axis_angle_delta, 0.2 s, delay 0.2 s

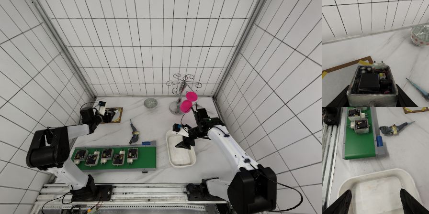R 234 -157 178, 5 70 -71, 100 -9 -2, 77. L 477 309 111, 83 -31 -46, -34 -94 2, 59. Camera -54 -65 800, 65 0 -76, 0 -100 0

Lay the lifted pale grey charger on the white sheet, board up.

right gripper: 7.8
left position: 4.5 4.5 -0.8; rotation: 0.01 -0.06 1.00 11.0; gripper: 4.5
